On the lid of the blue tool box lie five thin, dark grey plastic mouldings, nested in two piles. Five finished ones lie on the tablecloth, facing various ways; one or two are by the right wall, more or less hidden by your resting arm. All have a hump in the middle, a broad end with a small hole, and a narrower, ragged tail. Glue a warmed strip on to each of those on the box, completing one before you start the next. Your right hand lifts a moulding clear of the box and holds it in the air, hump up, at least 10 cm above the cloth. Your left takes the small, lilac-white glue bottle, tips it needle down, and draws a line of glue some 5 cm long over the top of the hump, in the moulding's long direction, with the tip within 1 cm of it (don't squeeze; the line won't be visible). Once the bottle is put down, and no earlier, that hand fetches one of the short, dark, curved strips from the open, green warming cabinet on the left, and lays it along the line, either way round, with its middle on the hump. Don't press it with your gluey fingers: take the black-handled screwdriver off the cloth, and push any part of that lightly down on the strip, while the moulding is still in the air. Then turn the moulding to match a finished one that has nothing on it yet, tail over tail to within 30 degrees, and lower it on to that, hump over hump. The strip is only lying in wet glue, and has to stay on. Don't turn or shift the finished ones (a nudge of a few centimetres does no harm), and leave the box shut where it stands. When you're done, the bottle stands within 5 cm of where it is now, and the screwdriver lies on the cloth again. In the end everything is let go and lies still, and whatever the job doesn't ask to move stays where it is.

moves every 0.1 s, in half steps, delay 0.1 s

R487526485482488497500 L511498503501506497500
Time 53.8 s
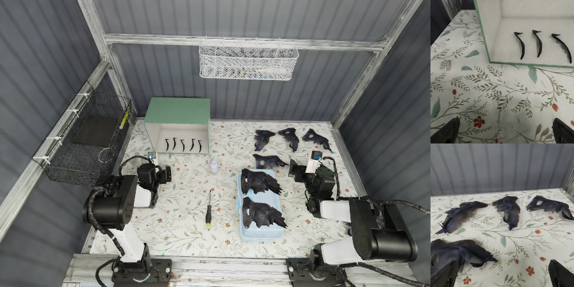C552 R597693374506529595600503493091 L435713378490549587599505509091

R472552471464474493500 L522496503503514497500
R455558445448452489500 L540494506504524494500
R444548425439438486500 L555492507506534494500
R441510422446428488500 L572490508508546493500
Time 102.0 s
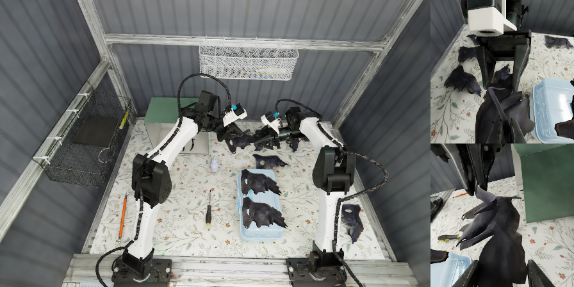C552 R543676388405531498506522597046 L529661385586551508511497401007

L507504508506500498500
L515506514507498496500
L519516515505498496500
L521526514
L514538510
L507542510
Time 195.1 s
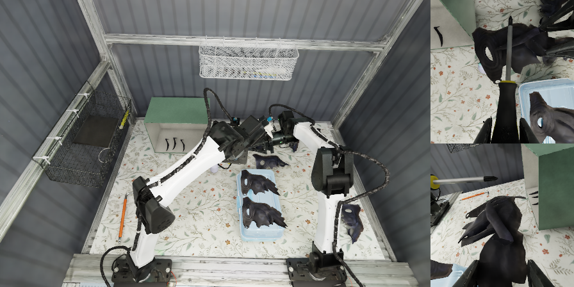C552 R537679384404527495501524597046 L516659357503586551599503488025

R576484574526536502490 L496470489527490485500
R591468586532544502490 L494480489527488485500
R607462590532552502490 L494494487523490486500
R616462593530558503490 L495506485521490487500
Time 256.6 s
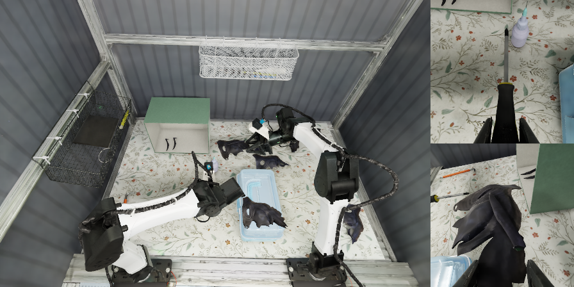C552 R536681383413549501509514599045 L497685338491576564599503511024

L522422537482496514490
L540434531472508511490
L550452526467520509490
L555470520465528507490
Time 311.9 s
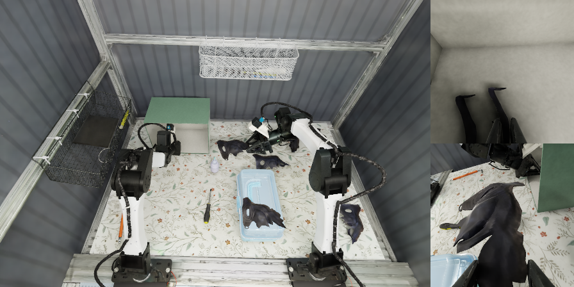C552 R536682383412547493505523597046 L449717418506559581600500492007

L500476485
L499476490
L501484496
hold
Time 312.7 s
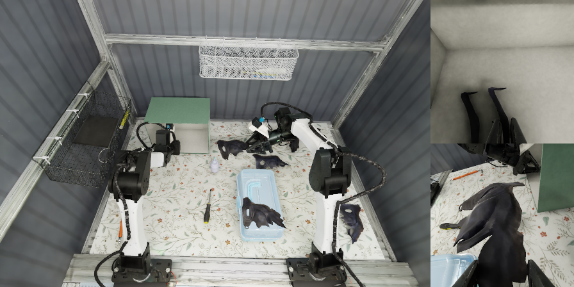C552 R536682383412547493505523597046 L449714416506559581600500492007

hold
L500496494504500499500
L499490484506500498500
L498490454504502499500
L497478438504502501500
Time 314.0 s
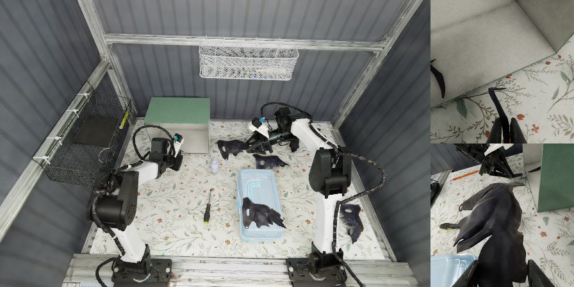C552 R536682383412547493505523597046 L462705387531570565588504453007

L615386446487572479500
L617370452489572474500
L616374454492570475500
L613384453493568477500
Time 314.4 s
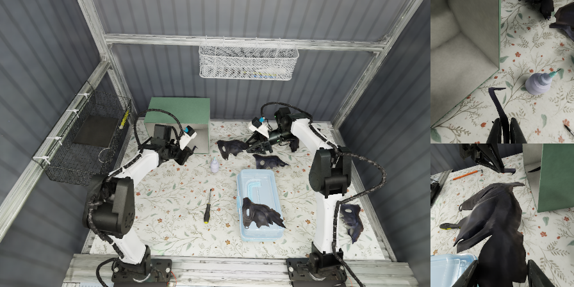C552 R536682383412547493505523597046 L479686382556567548568496427007

L610410450492568482500
L608438450489568487500
L609470461489566493500
L610486469493564498500
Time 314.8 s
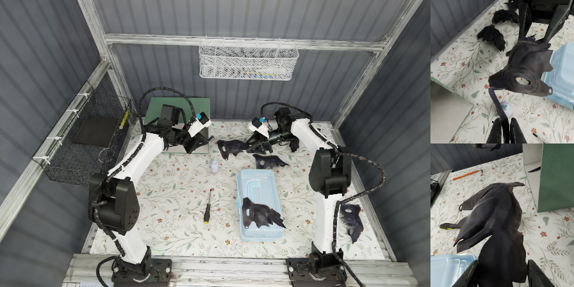C552 R536682383412547493505523597046 L496666379574560531541495409007

L607494486502554499500
L601498501508544498500
L583512509505528496500
L568526516501518497500
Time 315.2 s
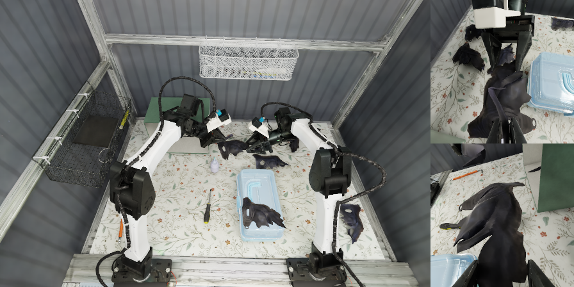C552 R536682383412547493505523597046 L513662379579559515518501402007

L548532512495512497500
L537530511495508497500
L521522508495506497500
L515514508497504497500
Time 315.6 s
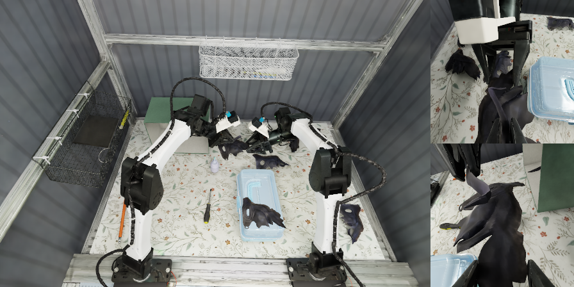C552 R536682383412547493505523597046 L520665380580560510513501401007

L511512509
L511512509
L511512509
L509512510
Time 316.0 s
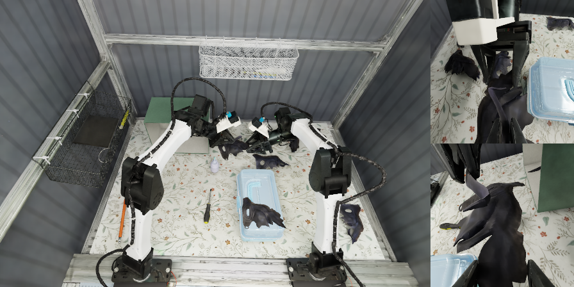C552 R536682383412547493505523597046 L520665380580559510512501401007

L509510508
L507506502
L504498499
L501494497
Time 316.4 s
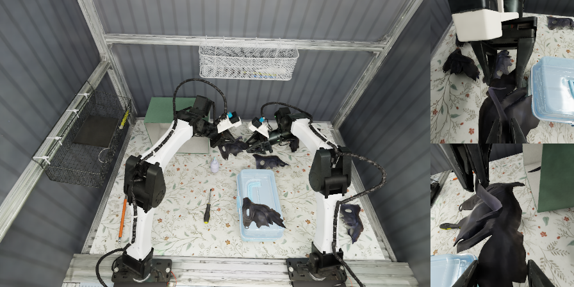C552 R536682383412547493505523597046 L521667381580559509512499401007

L502494499
L500498500
hold
hold
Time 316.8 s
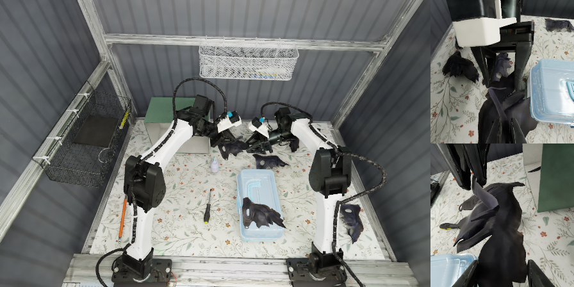C552 R536682383412547493505523597046 L522666381581558509511499401007

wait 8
L506506504
L514510510504498499500
L518518511
L521520508504500499500
L516528503
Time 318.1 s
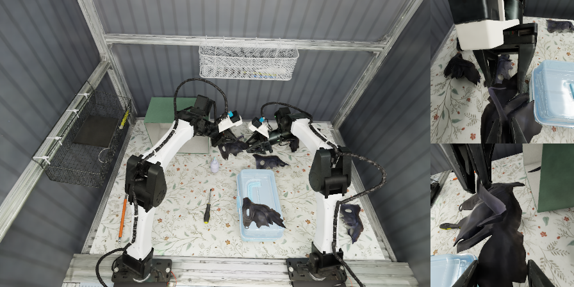C552 R536682383412547493505523597046 L523666382582557509511501401007

L509534501
L502536499495498504500
L501534496493498504500
L501526496495498504500
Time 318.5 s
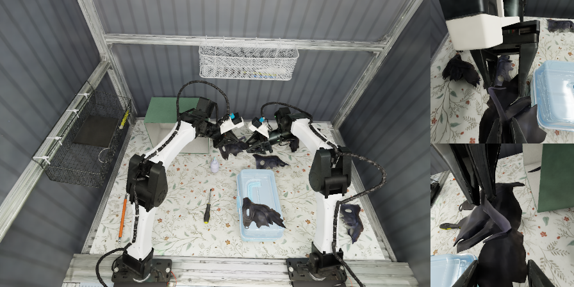C552 R536682383412547493505523597046 L524669382582557509510501401007

L501524496495498504500
L501520497
L501518497
L501518497497498503514
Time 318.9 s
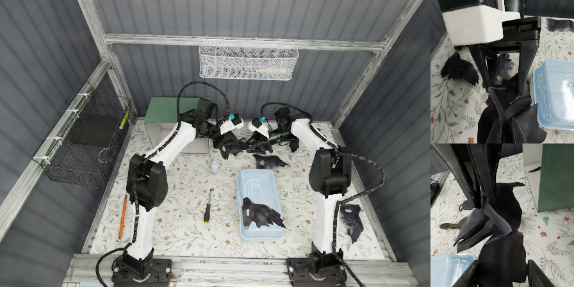C552 R536682383412547493505523597046 L524670382582557508510500401007

L501518497497498503514
L499516498497498503508
L500510500
L499506503
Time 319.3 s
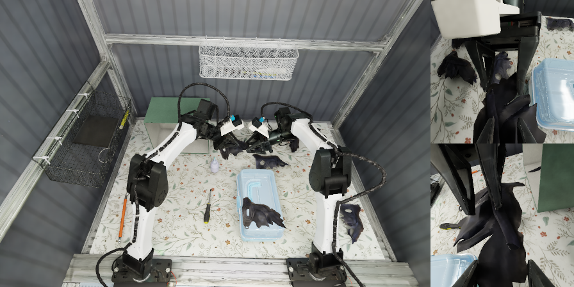C552 R536682383412547493505523597046 L525671381581558508510499401020

L497504503
L498504501
hold
L491496492497500503500
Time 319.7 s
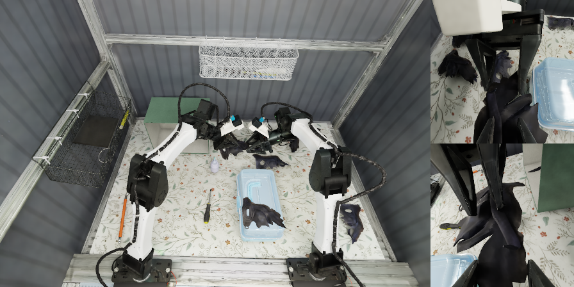C552 R536682383412547493505523597046 L525672382581558508511499401020

L482492485493500504500
L474474485497500503500
L467454488499498503500
L453456479495480512500
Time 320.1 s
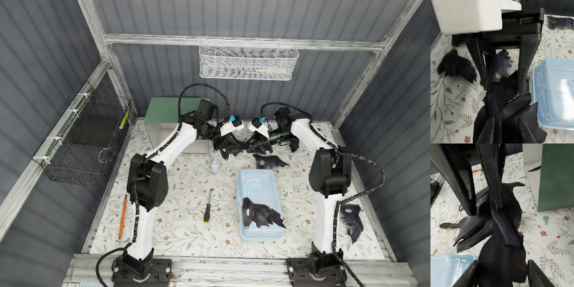C552 R536682383412548493505524597046 L524672381581559508511498401020

L440458475490460522500
L431460461488446527500
L430462451486438530500
L429472437486430528500
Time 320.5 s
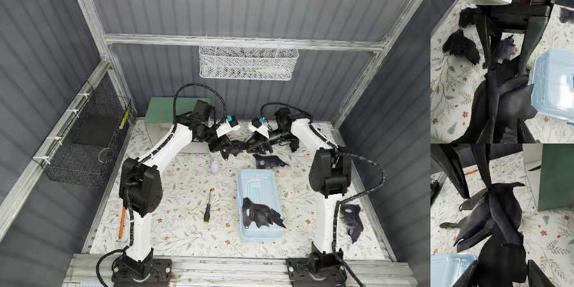C552 R536682383413548493505524597046 L517672378571568516528494404020

L431484423485424526500
L432502419486414523530
L434510427493408517530
L441526433499402511516
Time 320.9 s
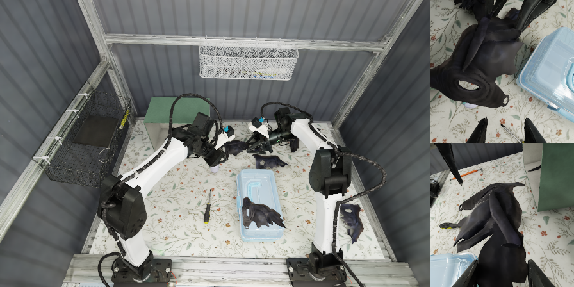C552 R536682383412548493505524597046 L508675363551581529559492419042

L444536438508396504500
L453548438516398497500
L458554436524400490500
L465554438529412486500
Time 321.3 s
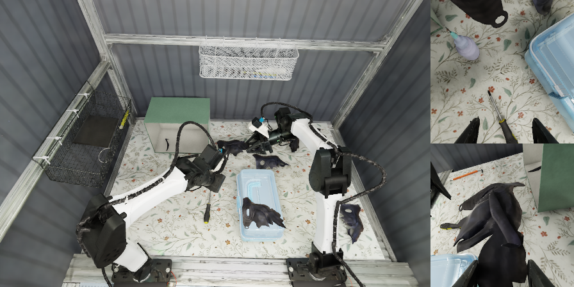C552 R536682383412547493505524597046 L502689345527587542586498450050

L471550442532422481500
L474540452532436481500
L475536455532446481500
L478526465527460485500
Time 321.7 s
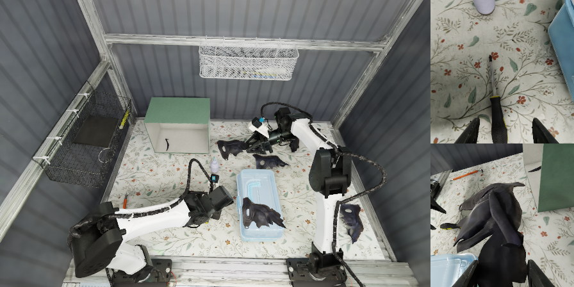C552 R536682383412547493505524597046 L498704329512583555597502476050

L479522469524470488500
L481512481517480493500
L482510485512488498500
L485500499508490499500
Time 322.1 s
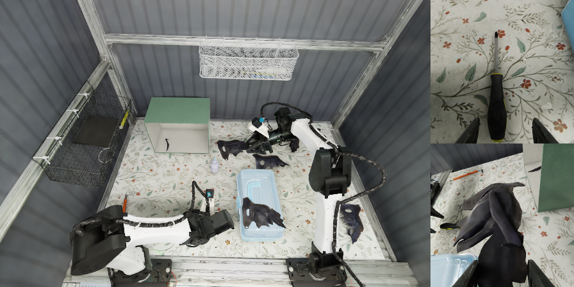C552 R536682383412547493505524597046 L496711321509579561599499486050

L487494506509492501500
L489490510509494501500
L487492511508496504500
L486492509508496506500
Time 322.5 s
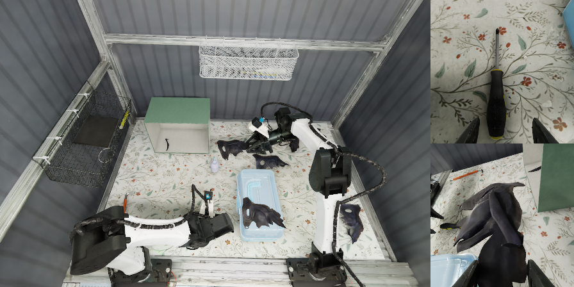C552 R536682383412547493505524597046 L496711320510578562599497487050

L486492509508496506500
L487492506506496504500
L490494503
L492496501
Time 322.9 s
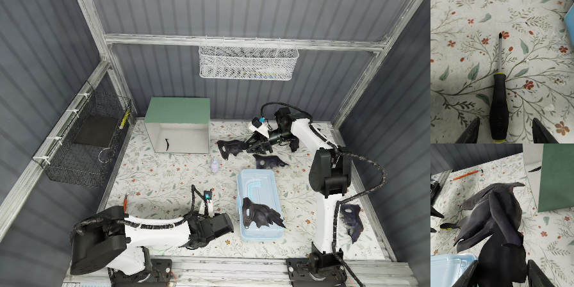C552 R536682383412547493505524597046 L495711321508577564599499489050

L496496499
L498496501
hold
L502496499
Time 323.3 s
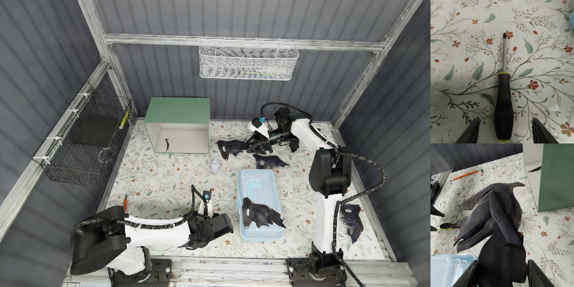C552 R536682383412547493505524597046 L494711321506577564599501489050

L503496501
L504496501
hold
hold
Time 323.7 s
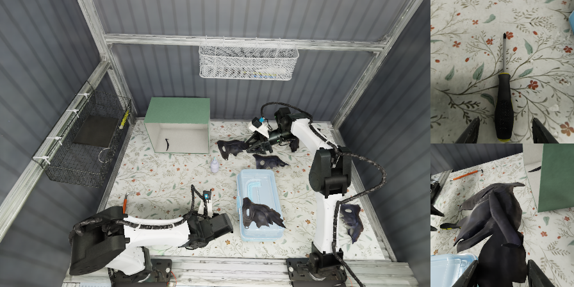C552 R536682383412547493505524597046 L494711321506576564599500489050

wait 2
L513502506503502495500
L521508514503502489500
L521518520505502488500
L518534522504502492500
L502550518500502500500
L497554516497502505500
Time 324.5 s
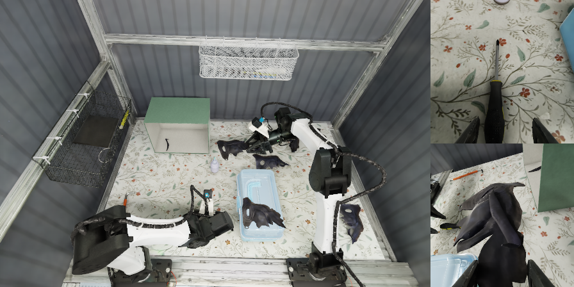C552 R536682383412547493505524597046 L497712324510574566599495490050

L490548509496504508500
L489544504495504510500
L491534499494504508500
L494528496494504506500
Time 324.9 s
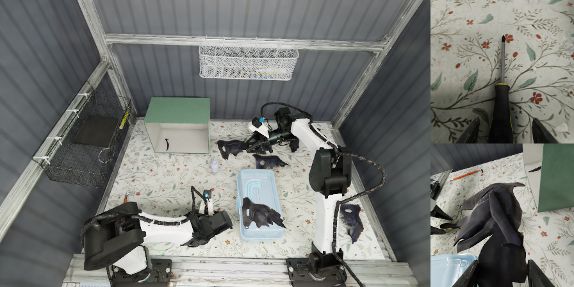C552 R536682383412547493505524597046 L495717326508574566600498491050

L496522495495504504492
L496520495495504504492
L496522495495504504485
L494522496495504504485
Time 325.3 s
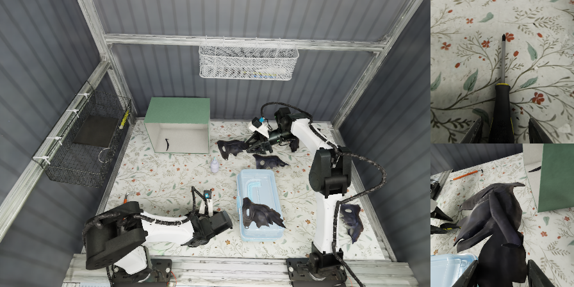C552 R536682383412547493505524597046 L495717326507575566600499491040

L494518496495504504485
L499510496496502501485
L502504499498502501485
L502504499498500501486
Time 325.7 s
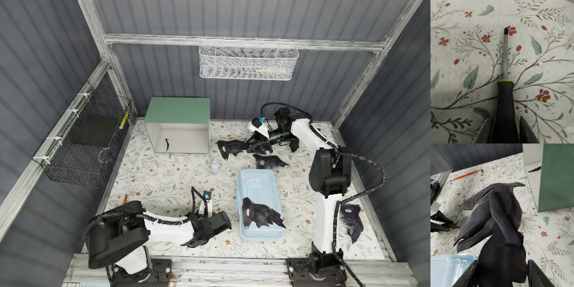C552 R536682383412547493505524597046 L494719326507576565599500489025

L502504499498500501492
L499504498498500501492
L490498495496500506492
L482494489493500511490
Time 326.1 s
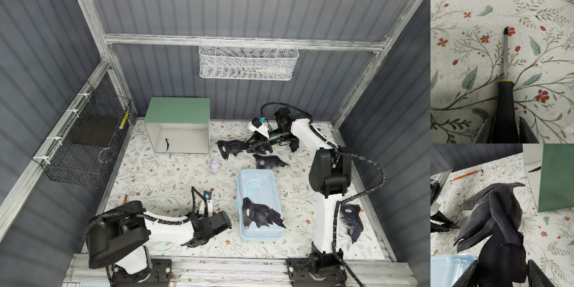C552 R536682383412547493505524597046 L495719326507576565599500489024

L484478490495500510490
L487462494496500508490
L499454498500500500490
L512448505504500492490
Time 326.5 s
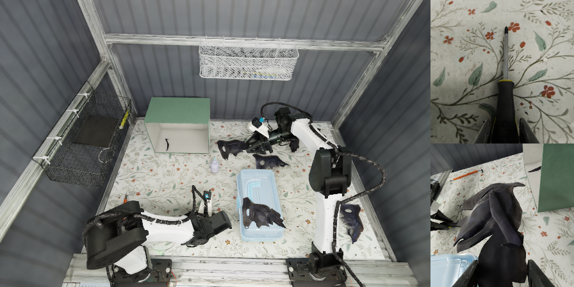C552 R536682383412547493505524597046 L493719324504578563599504489024

L515454508505498490490
L513462508506498492490
L511466509506498492490
L511468509506498492490
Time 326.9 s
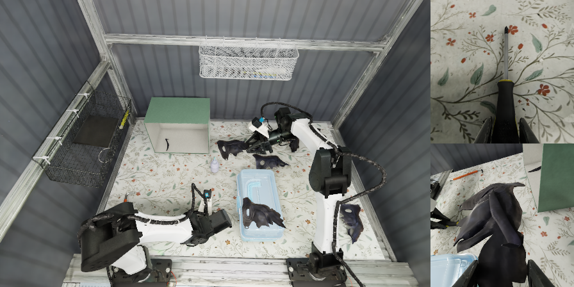C552 R536682383412547493505524597046 L493716324505578562599503488024

L511468509508498491490
L512466511508498491490
L509470510508498493490
L507480508505498496490
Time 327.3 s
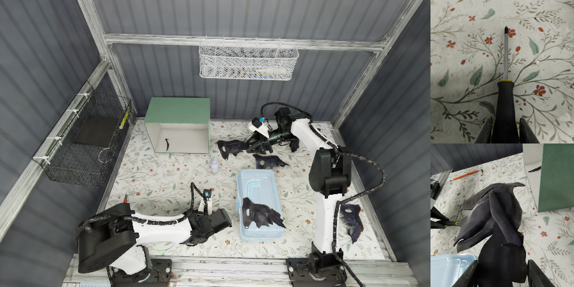C552 R536682383412547493505524597046 L494714324507578562599501488024

L499492504
L497498503
L497498503
L497498503
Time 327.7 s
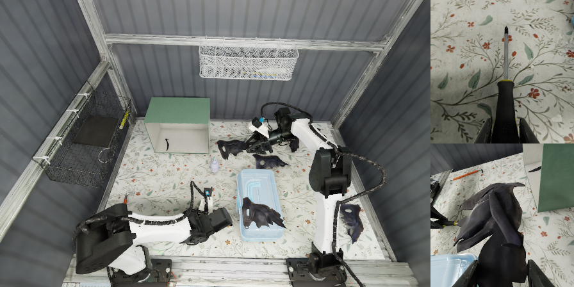C552 R536682383412547493505524597046 L495713325508577563599500488024

hold
hold
hold
hold
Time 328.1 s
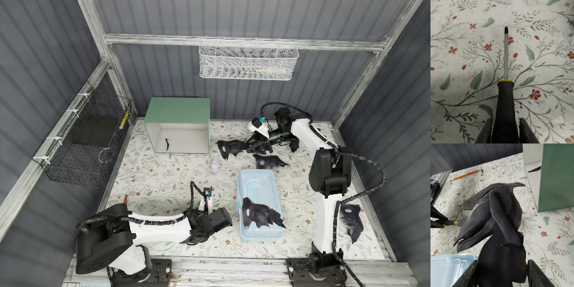C552 R536682383412547493505524597046 L495712325507577564599500489024

L492496501499498504490
L484490501497494509490
L475470508494488514490
L469454516492484520490
L469426529493476519490
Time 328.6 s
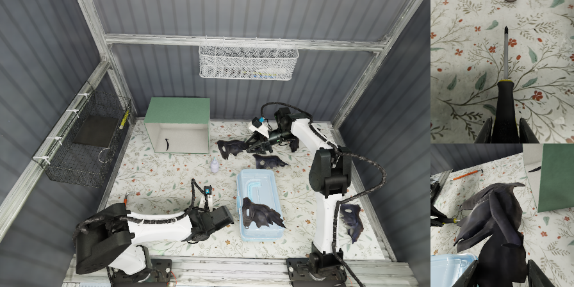C552 R536682383412547493505524597046 L494709326503578563600504491024

L469408533493472519490
L480394542496468514490
L488392546495466512490
L498404545494472513490
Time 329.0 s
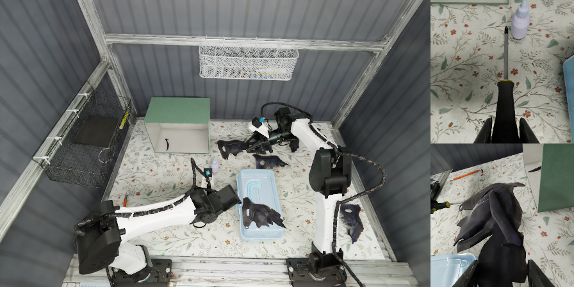C552 R536682383412547493505524597046 L495690335494577564600503506024

L503414543492478513490
L521430533483494512490
L540442527475508512490
L552460523470518510490
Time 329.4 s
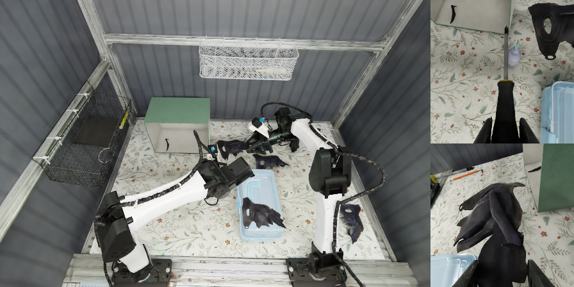C552 R536682383412547493505524597046 L501670345489576564599501516024

L558474517465526509490
L552492513467530509490
L550500511471530507490
L548510518476526504490
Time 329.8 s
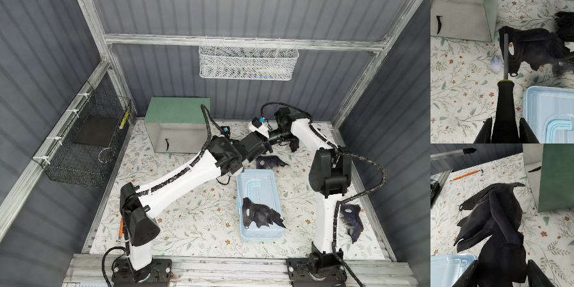C552 R536682383412547493505524597046 L511660352495581559600500508024

L551514528484520501490
L546530531485514500490
L541544531488510502490
L530548522489508504490
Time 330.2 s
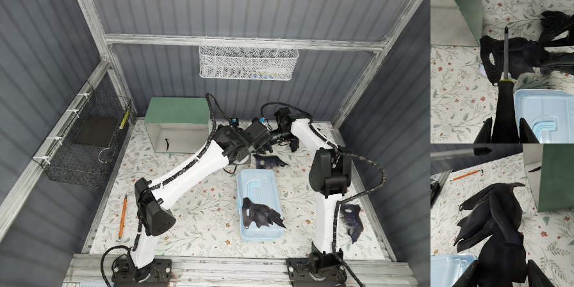C552 R536682383412547493505524597046 L518658357500583556600499501024

L524544515489508504490
L520532508490506501490
L518524503491506499490
L515522500491506499490
